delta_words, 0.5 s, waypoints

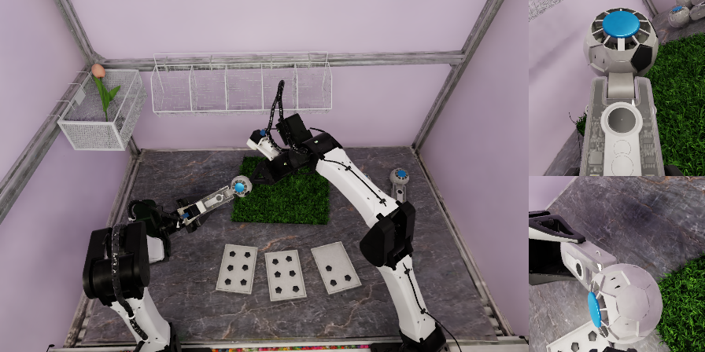R -31 662 543, -74 66 9, 48 45 75, 18. L -175 746 514, 79 8 61, 46 57 -68, 46. Camera 878, -1 77 64, 100 1 0

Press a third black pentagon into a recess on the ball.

R left 6 down 14 away 3 tipnear 1 cw 1 tipright 1 close 6 L right 0 tipaway 0 close 46
